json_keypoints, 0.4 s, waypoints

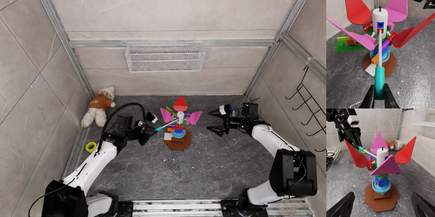R 347 -171 237, 25 95 -17, 97 -25 1, 86. L 306 107 213, 43 -75 -51, -86 -51 1, 14. Camera -122 67 897, 64 -1 -77, -1 -100 0
{"right": {"points": [317.4, -285.0, 258.1, 296.0, -157.4, 236.7, 398.4, -183.9, 238.0]}, "left": {"points": [254.1, 196.5, 273.8, 291.1, 98.3, 213.1, 320.5, 115.7, 212.6]}}

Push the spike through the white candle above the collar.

{"right": {"points": [317.3, -285.0, 258.3, 295.9, -157.4, 237.0, 398.3, -183.8, 238.1]}, "left": {"points": [260.3, 186.4, 274.5, 303.2, 91.8, 213.6, 320.4, 102.0, 213.3]}}
